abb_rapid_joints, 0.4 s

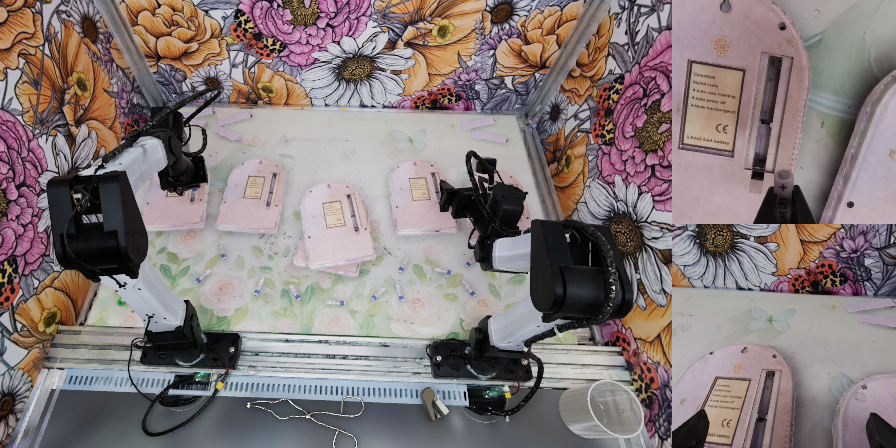R joints -4 90 21 50 -14 -1, 388 -288 115, 94 19 -30, 18 -98 -5, 93. L joints 8 99 68 -38 -2 -7, 379 365 93, 34 9 -94, 27 -96 0, 9. Camera -167 -12 842, 51 2 -86, 4 -100 0
T_ROB_R: MoveAbsJ [-4.0,89.6,20.7,50.4,-14.1,-1.2], vmax, fine, tool0;
T_ROB_R: g_MoveTo 93.0;
T_ROB_L: MoveAbsJ [7.8,98.5,67.7,-38.5,-2.1,-6.9], vmax, fine, tool0;
T_ROB_L: g_MoveTo 9.5;

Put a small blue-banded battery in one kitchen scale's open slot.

T_ROB_L: MoveAbsJ [12.1,104.1,70.7,-29.6,3.3,6.0], vmax, fine, tool0;
T_ROB_L: g_MoveTo 0.0;
